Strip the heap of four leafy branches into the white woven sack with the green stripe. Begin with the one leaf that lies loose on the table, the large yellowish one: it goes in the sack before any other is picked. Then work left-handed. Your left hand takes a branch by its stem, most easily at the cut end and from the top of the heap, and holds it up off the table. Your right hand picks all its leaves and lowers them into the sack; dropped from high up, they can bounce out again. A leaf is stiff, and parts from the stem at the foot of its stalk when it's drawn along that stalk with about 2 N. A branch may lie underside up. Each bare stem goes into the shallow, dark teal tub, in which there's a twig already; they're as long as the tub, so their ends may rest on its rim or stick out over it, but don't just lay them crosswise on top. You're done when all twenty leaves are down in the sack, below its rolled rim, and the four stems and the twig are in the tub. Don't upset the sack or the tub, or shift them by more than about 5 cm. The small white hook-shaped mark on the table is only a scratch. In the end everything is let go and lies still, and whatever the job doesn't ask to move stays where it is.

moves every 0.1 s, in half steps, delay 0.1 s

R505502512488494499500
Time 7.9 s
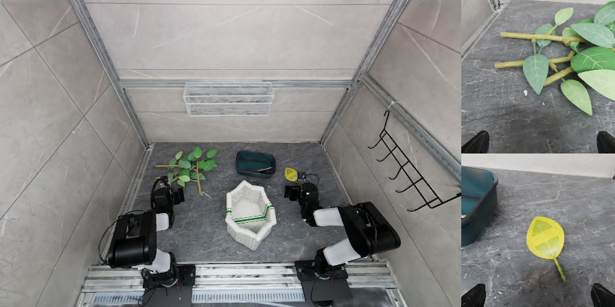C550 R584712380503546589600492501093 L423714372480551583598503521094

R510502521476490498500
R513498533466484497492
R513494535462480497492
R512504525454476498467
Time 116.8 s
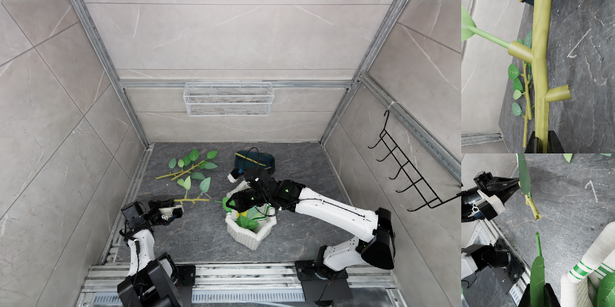C550 R497669331426566512560557556010 L435698349541543580521581446009

R500506498
R500506498
R500506500
R500506500
R500506500
R500506500
R500506500
hold
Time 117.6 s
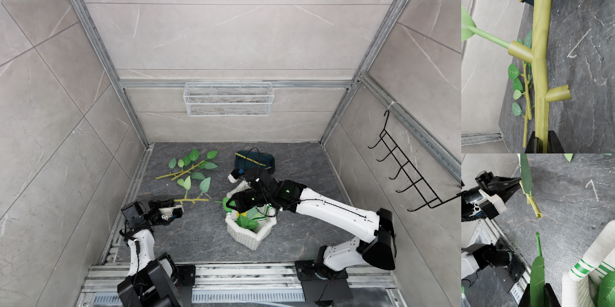C550 R497670330427567512561557555010 L435698349541543580521581446009

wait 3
R520500502503498494491 L506506495503504506492
R542498502509496489491 L511512493505508514492
R562498501513494483491 L515516491506510518492
R574492499515494483491 L519524486506510520492
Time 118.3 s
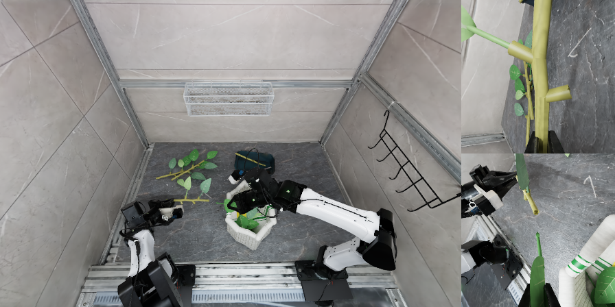C550 R500670329429569511561554557010 L436697349541542581517584448009

R579498503516492478491 L517528486504510518492
R581508503514492475491 L511528489502506518492
R579524503513488469491 L505524492499504516492
R577532503513486465490 L505524492499504514492
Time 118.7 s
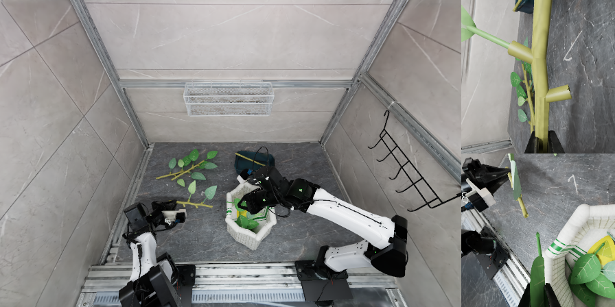C550 R511670330435575514565544562010 L439699348542543580508586450009

R565544504515484463491 L501522492499502510492
R554552503515482461490 L501524492497500506492
R541562506513482461491 L499522494494498505492
R531572507511484461491 L499518494494498505492
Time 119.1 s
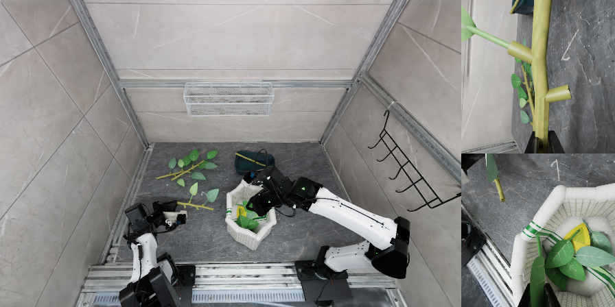C550 R518675330447583515566529570010 L439699347542543580505587451009

R521582508506484459491 L500518496494498505492
R517584509507484461491 L500518496494498505492
R511578507507482463491 L499518494
R508576505507482463491 L500514496
